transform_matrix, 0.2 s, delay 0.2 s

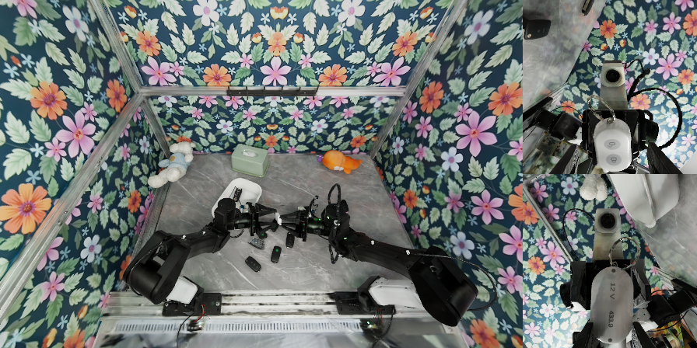R 231 -17 190, 26 95 -17, -52 -1 -85, 29. L 251 19 179, 17 -98 -13, 50 -3 86, 56. Camera -122 67 896, 63 -1 -78, -1 -100 0
right matrix: 0.812 -0.523 0.260 0.231 -0.309 -0.008 0.951 -0.017 -0.495 -0.853 -0.168 0.190; gripper: 0.029
left matrix: 0.848 0.504 0.168 0.251 0.208 -0.025 -0.978 0.019 -0.488 0.864 -0.126 0.179; gripper: 0.056

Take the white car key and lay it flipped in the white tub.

right matrix: 0.812 -0.522 0.260 0.231 -0.309 -0.008 0.951 -0.017 -0.495 -0.853 -0.168 0.190; gripper: 0.013
left matrix: 0.839 0.511 0.188 0.259 0.227 -0.014 -0.974 0.009 -0.495 0.860 -0.128 0.176; gripper: 0.057
